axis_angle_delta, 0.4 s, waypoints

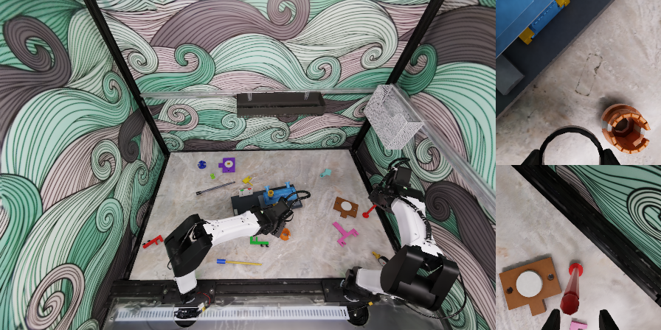R 286 -468 172, 36 -36 -86, -72 -70 -1, 30. L 240 -35 79, 39 -25 -89, -54 -84 -1, 48. Camera -114 61 905, 64 1 -77, -1 -100 -2

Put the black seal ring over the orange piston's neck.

right rotation: -0.79 -0.42 0.44 0.1; gripper: 3.0
left position: -1.5 -3.6 -0.7; rotation: -0.51 -0.43 -0.74 4.4; gripper: 4.3
